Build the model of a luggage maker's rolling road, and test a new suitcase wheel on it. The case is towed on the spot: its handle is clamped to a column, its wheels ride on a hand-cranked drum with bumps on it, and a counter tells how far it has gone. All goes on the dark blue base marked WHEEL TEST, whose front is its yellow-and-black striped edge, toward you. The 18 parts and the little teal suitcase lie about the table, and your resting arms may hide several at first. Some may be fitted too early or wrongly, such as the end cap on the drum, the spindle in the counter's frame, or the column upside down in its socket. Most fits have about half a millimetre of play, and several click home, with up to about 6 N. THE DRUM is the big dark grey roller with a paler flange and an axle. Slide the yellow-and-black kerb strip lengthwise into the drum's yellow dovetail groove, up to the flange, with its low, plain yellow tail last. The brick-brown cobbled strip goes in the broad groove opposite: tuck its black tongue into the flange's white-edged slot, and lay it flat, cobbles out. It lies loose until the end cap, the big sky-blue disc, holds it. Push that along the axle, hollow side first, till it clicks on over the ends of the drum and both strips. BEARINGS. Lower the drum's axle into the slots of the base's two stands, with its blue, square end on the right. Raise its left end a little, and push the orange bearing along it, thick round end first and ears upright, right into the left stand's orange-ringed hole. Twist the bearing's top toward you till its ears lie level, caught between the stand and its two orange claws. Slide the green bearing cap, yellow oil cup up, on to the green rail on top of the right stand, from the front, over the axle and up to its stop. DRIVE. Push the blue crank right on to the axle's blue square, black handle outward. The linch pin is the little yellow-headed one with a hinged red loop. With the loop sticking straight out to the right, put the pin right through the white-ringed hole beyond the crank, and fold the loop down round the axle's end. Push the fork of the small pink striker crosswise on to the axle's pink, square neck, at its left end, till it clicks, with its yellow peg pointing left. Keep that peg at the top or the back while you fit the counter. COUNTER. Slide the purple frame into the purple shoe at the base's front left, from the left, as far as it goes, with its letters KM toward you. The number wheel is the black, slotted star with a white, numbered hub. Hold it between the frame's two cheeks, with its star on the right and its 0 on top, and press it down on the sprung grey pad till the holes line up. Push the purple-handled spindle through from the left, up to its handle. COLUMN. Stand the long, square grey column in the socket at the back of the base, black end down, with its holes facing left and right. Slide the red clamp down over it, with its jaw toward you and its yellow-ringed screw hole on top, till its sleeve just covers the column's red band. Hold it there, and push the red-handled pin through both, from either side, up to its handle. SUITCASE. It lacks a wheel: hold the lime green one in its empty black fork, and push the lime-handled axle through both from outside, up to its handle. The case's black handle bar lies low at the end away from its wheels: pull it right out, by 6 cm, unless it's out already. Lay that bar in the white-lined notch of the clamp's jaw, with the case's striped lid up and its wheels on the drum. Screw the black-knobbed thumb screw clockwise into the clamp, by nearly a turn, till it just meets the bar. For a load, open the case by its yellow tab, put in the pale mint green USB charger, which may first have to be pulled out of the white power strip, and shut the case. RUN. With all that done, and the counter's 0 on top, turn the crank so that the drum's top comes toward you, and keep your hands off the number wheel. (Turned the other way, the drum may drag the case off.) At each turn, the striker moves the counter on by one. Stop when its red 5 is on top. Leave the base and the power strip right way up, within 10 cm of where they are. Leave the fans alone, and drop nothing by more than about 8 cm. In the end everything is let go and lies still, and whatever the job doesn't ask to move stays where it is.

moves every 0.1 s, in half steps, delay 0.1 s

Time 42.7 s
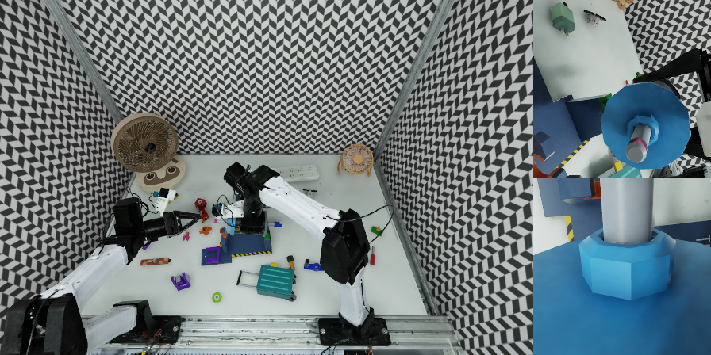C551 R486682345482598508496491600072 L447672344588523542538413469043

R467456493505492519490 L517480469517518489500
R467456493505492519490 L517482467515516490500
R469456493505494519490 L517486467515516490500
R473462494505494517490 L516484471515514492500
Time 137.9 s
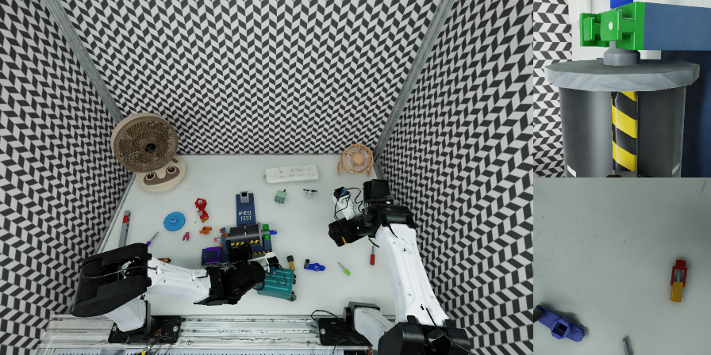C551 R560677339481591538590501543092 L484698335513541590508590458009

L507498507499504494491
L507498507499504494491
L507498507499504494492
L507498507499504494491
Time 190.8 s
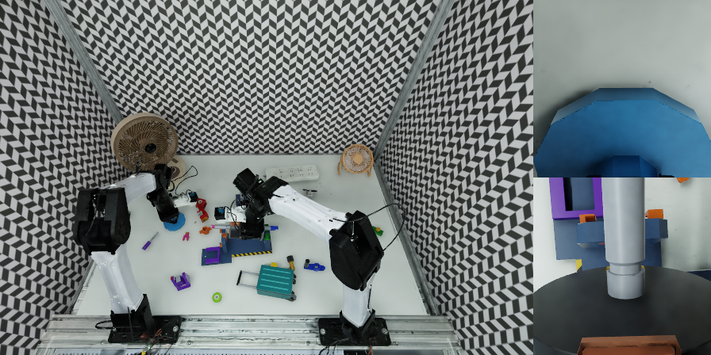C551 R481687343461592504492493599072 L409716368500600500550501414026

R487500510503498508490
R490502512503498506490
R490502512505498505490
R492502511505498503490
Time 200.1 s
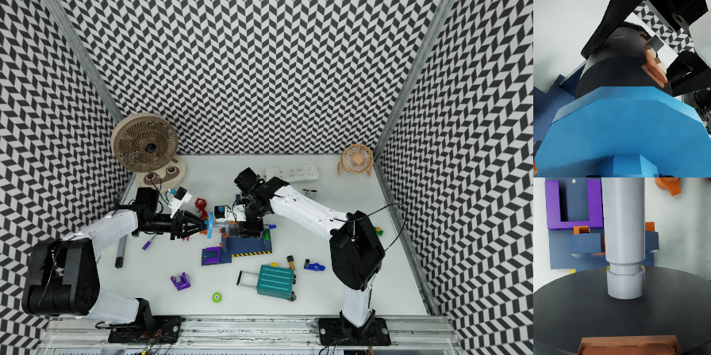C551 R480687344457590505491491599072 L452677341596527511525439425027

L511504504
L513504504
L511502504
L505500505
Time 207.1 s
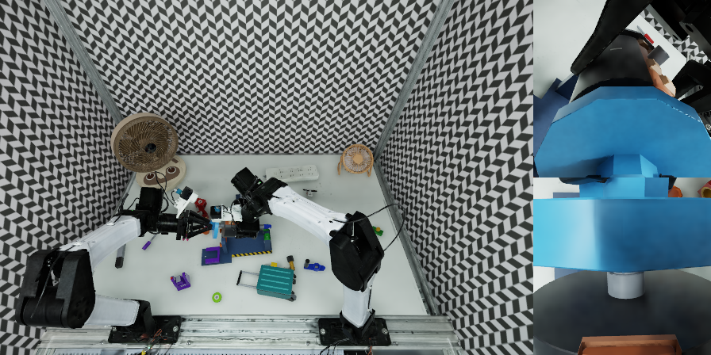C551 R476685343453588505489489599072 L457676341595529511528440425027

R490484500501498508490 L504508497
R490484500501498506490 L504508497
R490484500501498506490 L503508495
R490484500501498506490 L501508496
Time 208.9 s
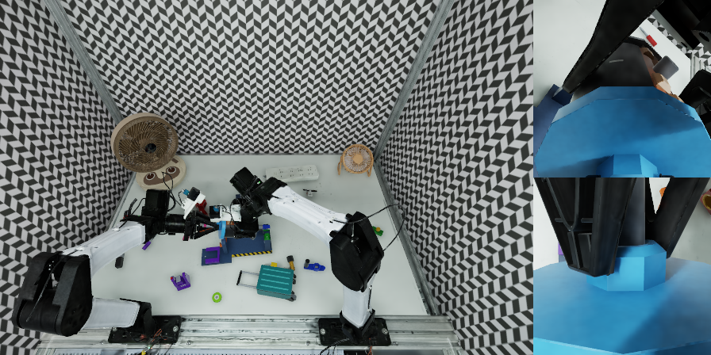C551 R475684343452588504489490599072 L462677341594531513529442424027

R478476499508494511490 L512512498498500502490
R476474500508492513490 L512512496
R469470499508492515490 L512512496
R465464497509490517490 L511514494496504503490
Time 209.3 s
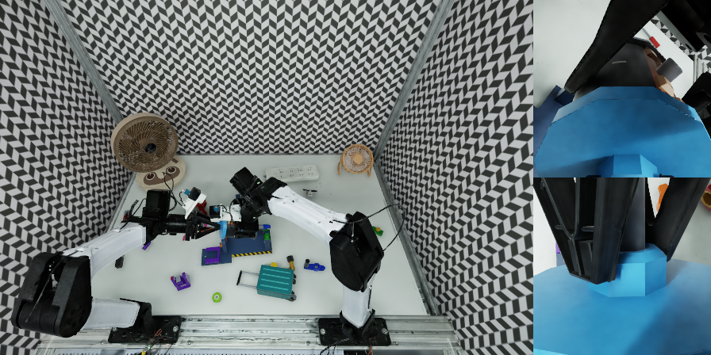C551 R475684343453588504489489599072 L462678341594531514530441425027

R461460496509490519490 L511514494
R461460496509490521490 L511514494
R457456495510488523490 L513514492496504503490
R452452493510488525490 L515516492496504503490
R448448492510486527490 L515516492496506503490
R448446492510486527490 L515516492496506503490
R444442491513486528490 L515518490496506503490
R440438489513484530490 L517518489494506503490
R435434488513484532490 L517518489494506503490
R435434488513484532490 L517518489494506503490
R431428486513482534490 L518520487494506503490
R427424485514482536490 L520520487494508503490
R425420483514480538490 L520520485494508503490
R500500500500500500490 L500500500500500500490
hold
R496498499
R496498499
R500500498 L502500500500500500514
R502502498500500498490 L502500500500500500514
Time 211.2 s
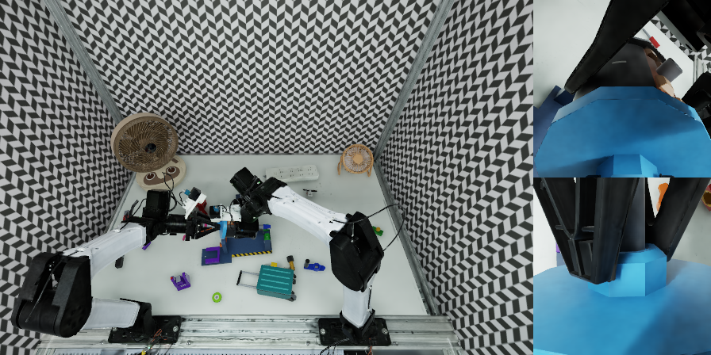C551 R475684343452588504489489599072 L463678341594531514530441425028

R504504497 L488496498500500500511
R510506496499500494490 L470496503
R510508496499500494490 L453492499
R514508498497502494490 L447488496
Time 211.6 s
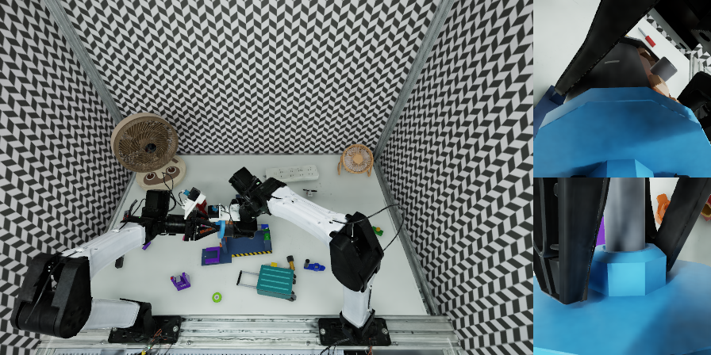C551 R473683343450586504488488599072 L461677341594530513529441424039

R522516499496504490490 L448488492
R534526499496506484490 L462492492
R542530499495508481490 L467494493
R542530499495508481490 L469494495
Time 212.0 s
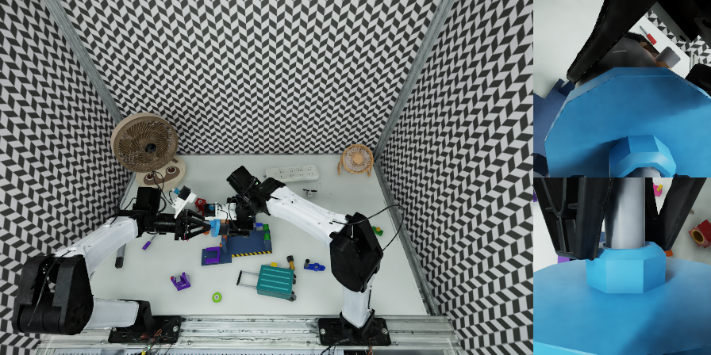C551 R470680342445583504487487598072 L455675340594531513529442424040

R540530500495508481490 L469490497
R532526499497506482490 L471486498
R526522500498504486490 L473486496
R518516501499502492490 L475486498499498496500
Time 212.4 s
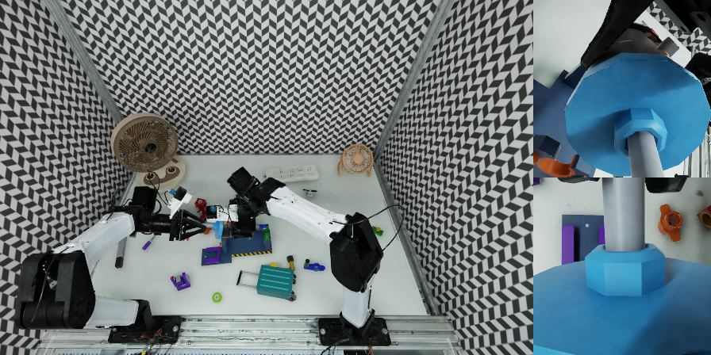C551 R473682342450587504487489599072 L452675339594533512530442424040

R510510500 L473486498
R504504501 L480486499
L484488500
R496498501 L490488502
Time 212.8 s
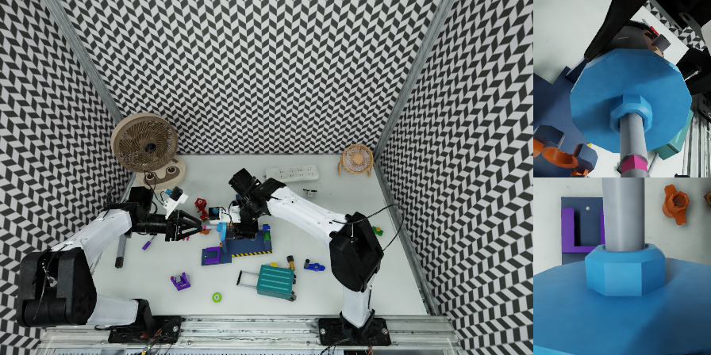C551 R475684342453588503488490599072 L450674339594533512530443424040

R496498501 L490488504497496496500
R496498501 L491488505497496496500
R496498501 L491488505497496494500
R496498501 L493490505
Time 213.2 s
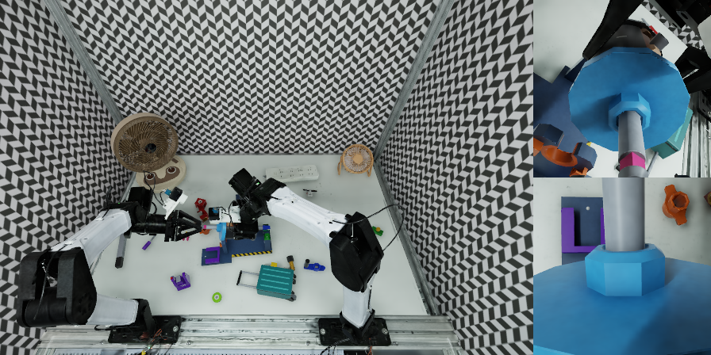C551 R475684342453588503488490599072 L449674339594533513530443424040

R496498501 L494494503
R496498501
R496498501
R496498501
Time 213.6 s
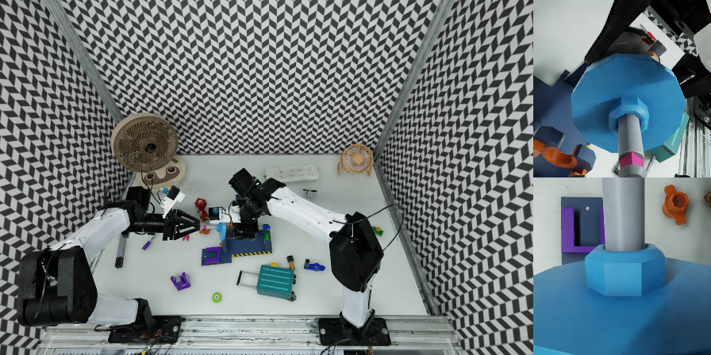C551 R475684342453588503488490599072 L448673339594531513530441425040

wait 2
L496506501500498510500
R497498496 L492512499497496519500
R497498496 L482520499497492533500
R497498496 L475526498495488543500
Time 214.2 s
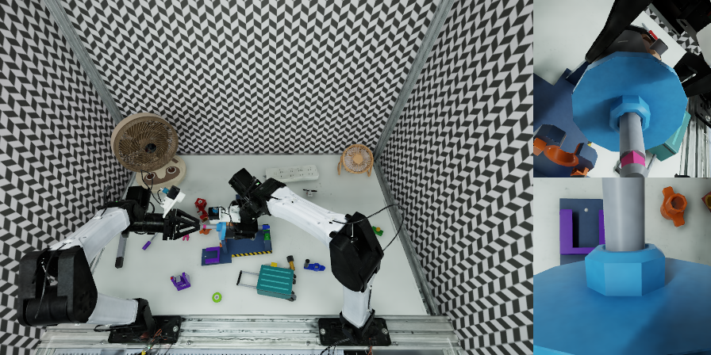C551 R474684342453588504488489599072 L448674339593533514532442425040

L467526497496486551500
L461528498494482554500
L453530499493480556500
L447530498493478556500
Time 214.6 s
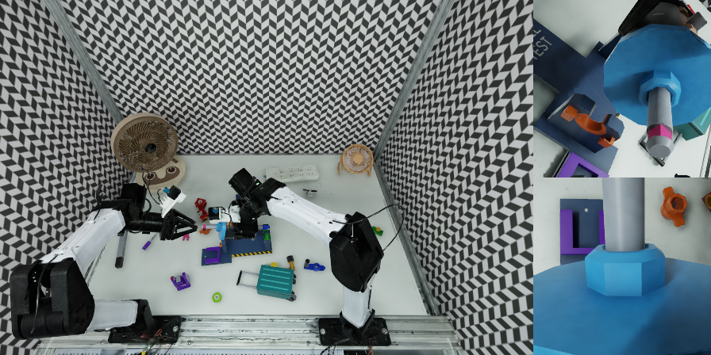C551 R474684342453588504488489599072 L444676339584551519547449428040

L441526499494476556500
L439520497494474556500
L435516498496472555500
L431512499498470553500
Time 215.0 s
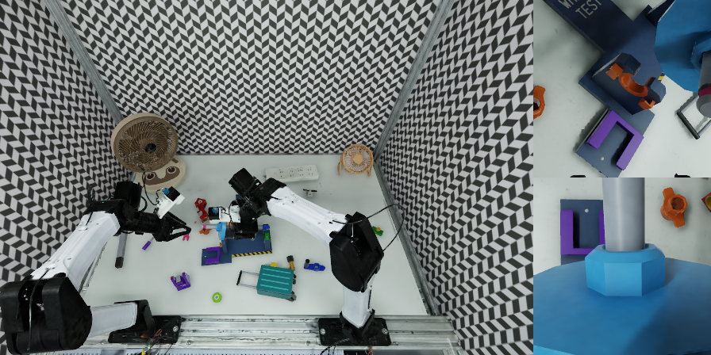C551 R474684342452588504488489599072 L437678339567570525564461434040

R504494501501500494490 L427508497498468553500
R507488503502502488490 L424504496500466553500
R515484508502504475490 L420496496500466553500
R520486511505506467490 L420492494502466550500
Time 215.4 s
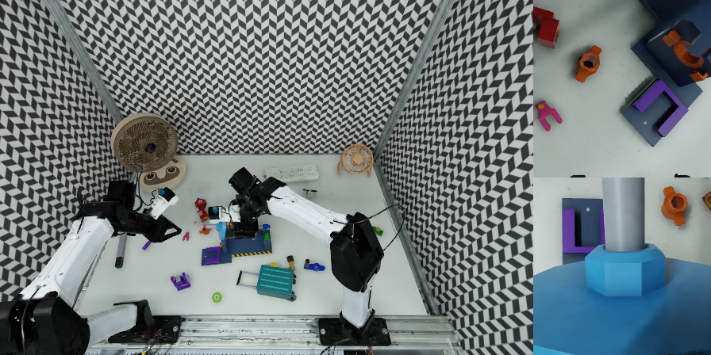C551 R475682342453588504488489599072 L428678338547583532579477444040

R528518508501506457490 L426490493503468546500
R535558503498506450490 L432490492504470542500
R540590500494506450490 L451492496503476532500
R536594500497506456490 L465494499503484522500
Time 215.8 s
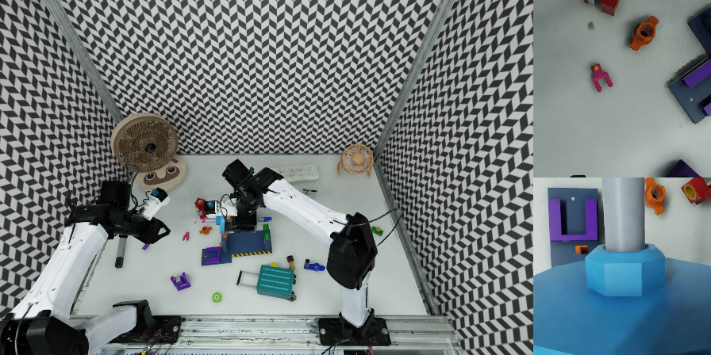C551 R476678344463593509488486598072 L419677337526589537588493454040

R529580504498506464490 L478494503502490514500
R522572501498504472490 L484494504504492512500
R518572499496504476490 L486494504504492510500
R516572498497502480490 L487494506505492509500
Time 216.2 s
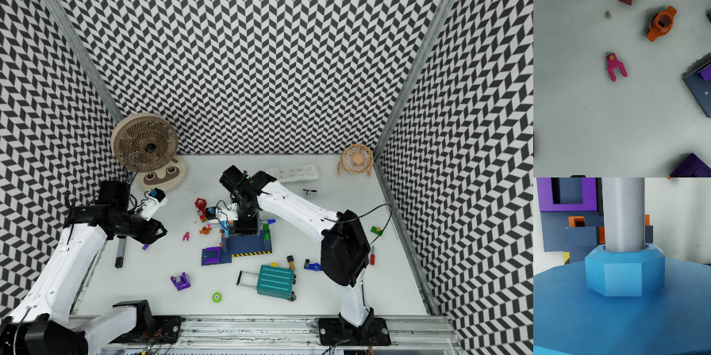C551 R479684345473596510489487598072 L417677336521591537590496457040

R510568498497502482490 L491494505505494507500
R506558501498502484490 L495494505505496505500
R504554501498502486490 L497496507
R506556501498502486490 L499498506
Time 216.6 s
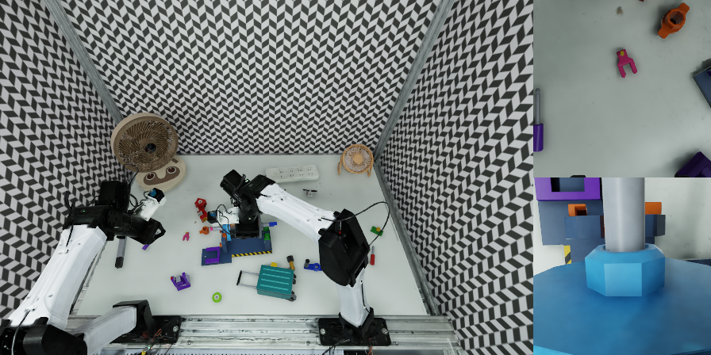C551 R480688344475596510489487599072 L416677336517591538591500459040

R508560499498502484490 L501498506
R508556499498502484490 L501498504
R508550499498502486490
R508546499498502486490
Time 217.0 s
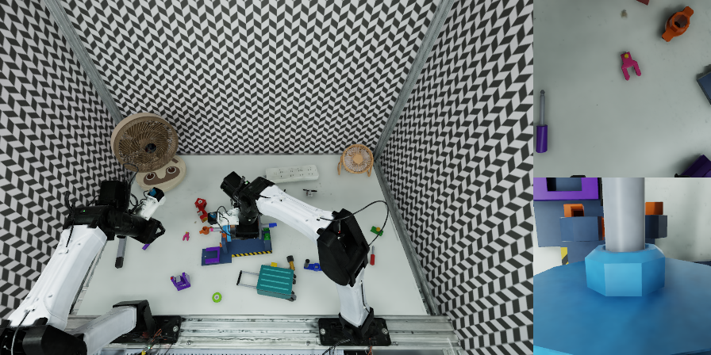C551 R479690345475596510489487599072 L415676337516591539592501460040

R510544498496502486490
R508540499496502486490
R508540499496502486490
R508536497496500486490
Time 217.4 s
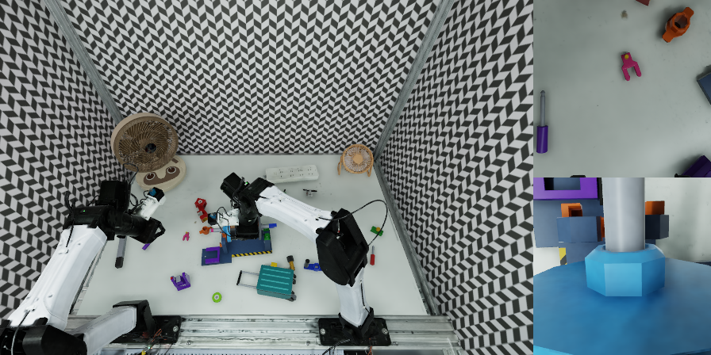C551 R480692345476597510489487599072 L415676337516591539592501460040

R508524497498500490490
R506508497
R506500497
R504500497
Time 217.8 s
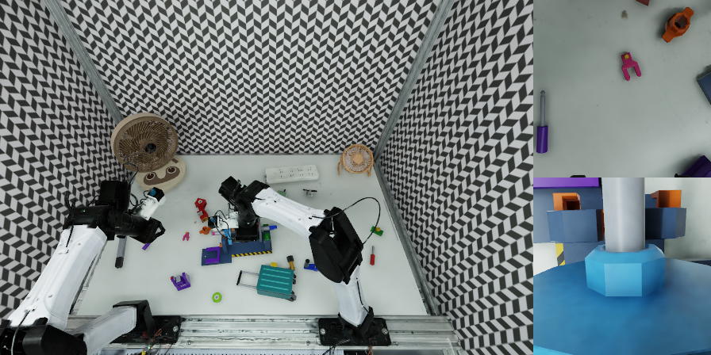C551 R480695345481598509489489599072 L415676337516591539592501460040

R504500497
R503500495
R502498498
hold
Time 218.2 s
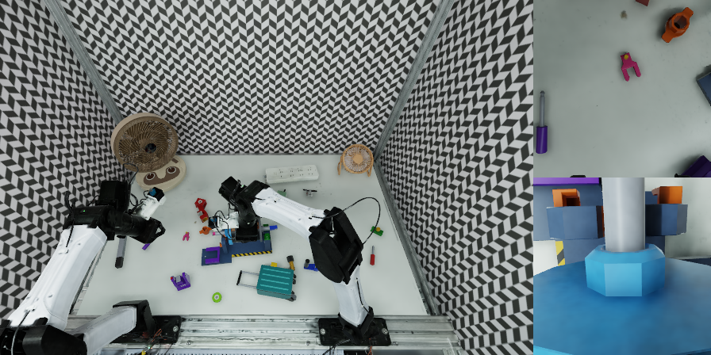C551 R480696345481598509489489599072 L415676337516591539592501460040

hold
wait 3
R500490502
R501482504500502500490
R501484504
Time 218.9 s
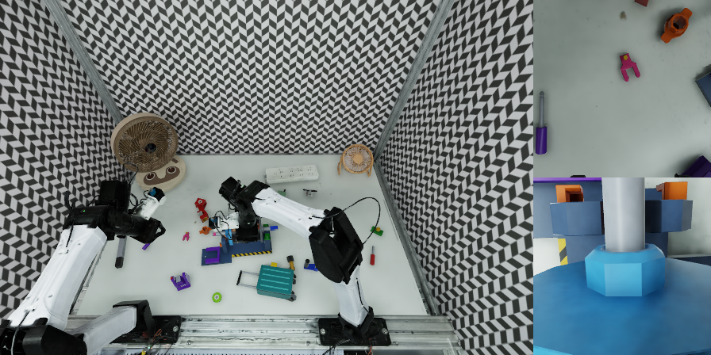C551 R481696344482598508488490599072 L416676337517591539591501459040

R497488509
R495496509
R495502509
R495502509
R495502509
R495502509
R495502509
R497502509
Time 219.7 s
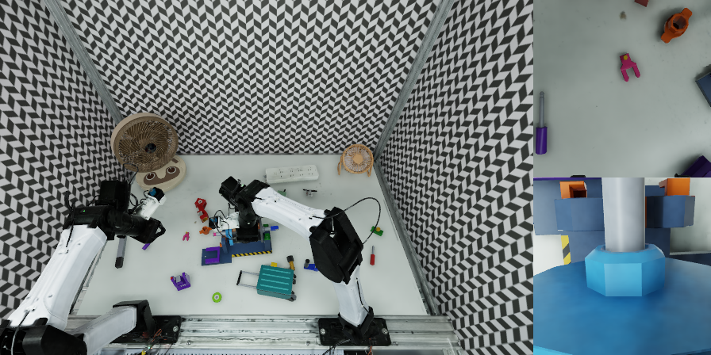C551 R481695344483598508489490599072 L416676337517591539591501459040

R499504506
R501504504
R500504502
R502504502
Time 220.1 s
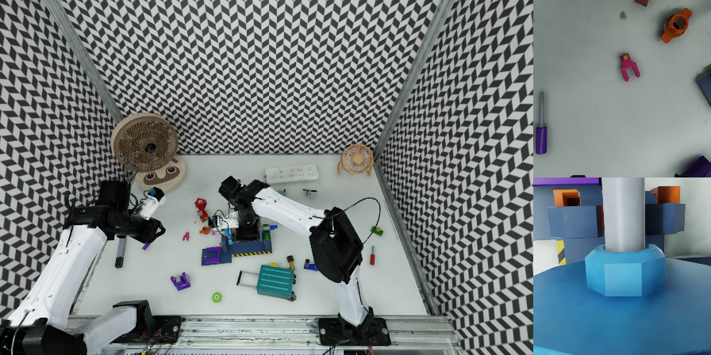C551 R480695345481598509489489599072 L416676337517591539591501459040

R502504500
R502504500
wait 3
R502504498
R500508498
R502512500
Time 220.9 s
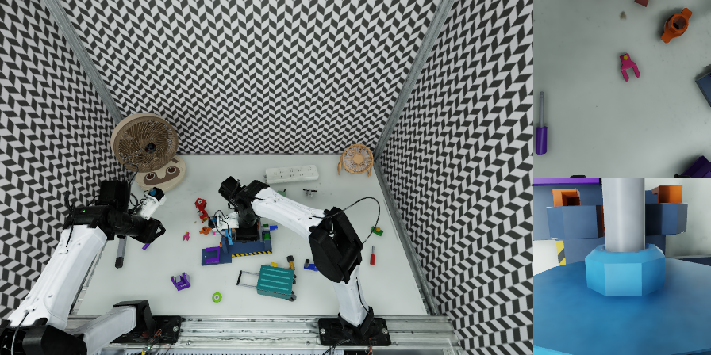C551 R480696344482598509489489599072 L416676337517591539591501459040

R500512502
R498512502
R498512502
R494512503
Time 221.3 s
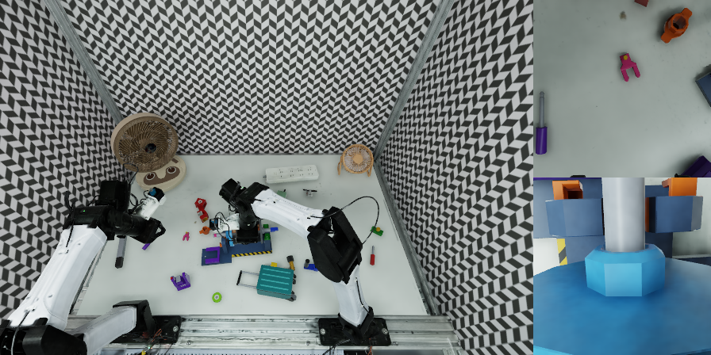C551 R481698344483598508489490599072 L416676337517591539591501459040

R492510501
R492510501
R494510501
R496510501
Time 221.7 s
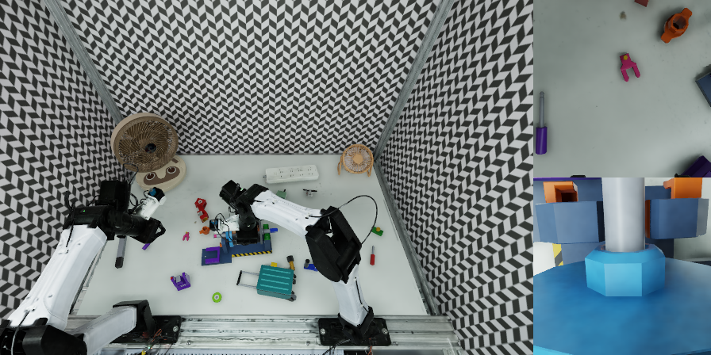C551 R481700344482598508489490599072 L416676337517591539591501459040

R496512501
R498514498
R498514500
R500516498
